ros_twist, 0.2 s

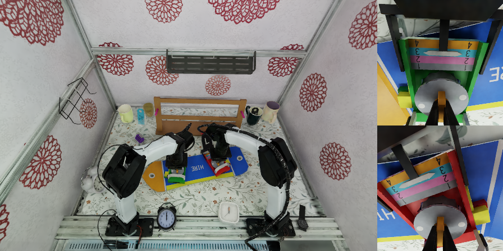R 304 -105 56, -2 -1 -100, 8 -100 1, 7. L 258 109 60, 1 0 -100, -2 -100 0, 8. Camera -140 60 876, 64 -1 -77, 0 -100 1

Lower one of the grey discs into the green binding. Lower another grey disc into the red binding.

right_twist: {linear: {x: -0.005, y: 0.000, z: -0.001}, angular: {x: -0.02, y: 0.04, z: 0.03}}
right_gripper: {position: 0.000}
left_twist: {linear: {x: 0.001, y: -0.001, z: -0.005}, angular: {x: -0.03, y: 0.00, z: 0.02}}
left_gripper: {position: 0.000}
